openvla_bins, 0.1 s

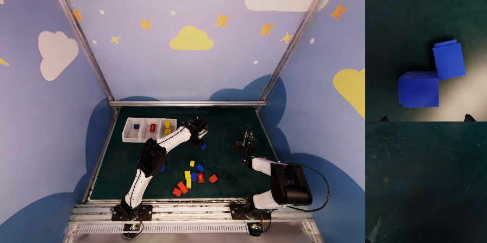R 392 151 964, 20 -21 96, 97 21 -15, 97. L 88 146 958, 22 43 88, 70 56 -45, 65. Camera 908, 0 -63 -78

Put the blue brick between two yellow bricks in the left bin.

128 128 128 128 128 128 254 129 130 131 128 128 128 171
